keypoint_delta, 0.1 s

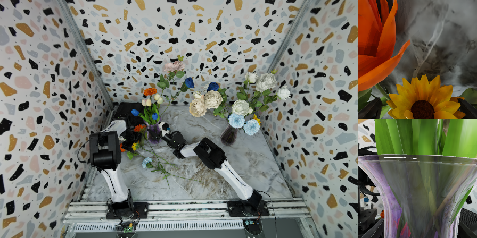R -152 732 558, -79 -33 52, 55 -1 83, 75. L -270 844 482, 15 99 2, 38 -7 92, 82. Camera 881, 1 76 64, 100 -1 0

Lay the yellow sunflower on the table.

R500500500504500505497500495 L500500501501499507498501499
